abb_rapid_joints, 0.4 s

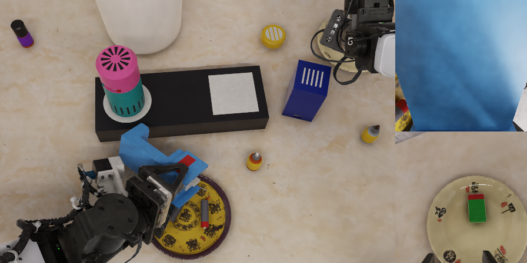R joints 5 115 75 -10 17 23, 511 -310 89, 65 -23 -73, -40 -92 -6, 43. L joints -61 85 16 42 -15 -105, 209 20 83, 64 -63 -44, 40 -21 89, 64. Camera 3 -2 745, 41 -2 -91, -1 -100 2
T_ROB_R: MoveAbsJ [5.1,114.7,75.3,-10.3,16.6,23.1], vmax, fine, tool0;
T_ROB_R: g_MoveTo 43.0;
T_ROB_L: MoveAbsJ [-60.6,85.1,15.9,41.7,-14.7,-105.2], vmax, fine, tool0;
T_ROB_L: g_MoveTo 64.1;

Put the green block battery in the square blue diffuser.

T_ROB_R: MoveAbsJ [1.9,118.9,77.4,-10.6,15.0,19.3], vmax, fine, tool0;
T_ROB_L: g_MoveTo 23.4;
